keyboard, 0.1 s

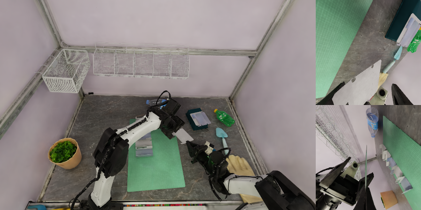R 200 735 394, -53 15 83, -17 94 -28, 1. L 146 724 460, 52 83 20, 64 -53 55, 68. Camera 881, 4 75 66, 100 -6 0

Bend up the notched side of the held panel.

R> w1 i5 q1 l7 x1 L> x2
